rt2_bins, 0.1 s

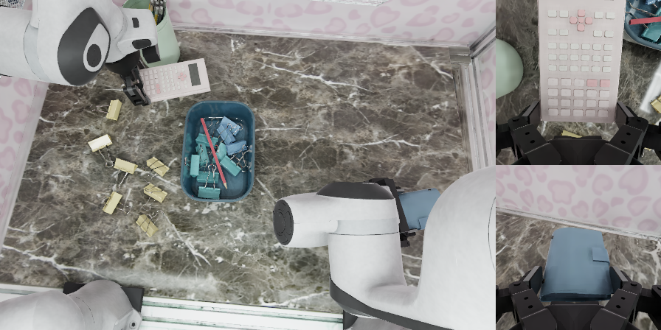R 263 -322 90, 19 -83 -53, -97 -24 4, 74. L 503 265 107, 2 -5 -100, -95 -31 0, 80. Camera 147 -3 754, 28 2 -96, 8 -100 0

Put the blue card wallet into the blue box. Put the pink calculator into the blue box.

0 131 138 130 129 130 136 151 128 128 128 128 128 128 135
